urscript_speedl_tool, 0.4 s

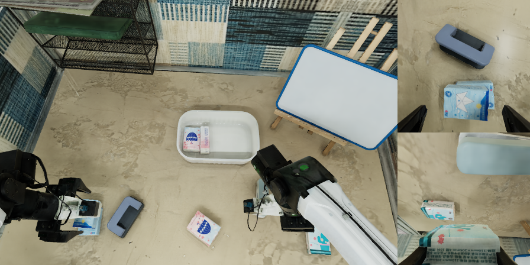R 240 656 93, 39 92 -3, 4 2 100, 63. L -300 664 93, 37 93 4, -6 7 -100, 91. Camera 762, -1 91 42, 100 1 0

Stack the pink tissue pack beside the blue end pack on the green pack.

speedl(in_tool([-0.049, -0.088, 0.084, -0.03, -0.48, 0.00]), a=5) # right
rq_move(192) # right
speedl(in_tool([0.000, 0.000, 0.000, 0.00, 0.00, 0.00]), a=5) # left
rq_move(4) # left
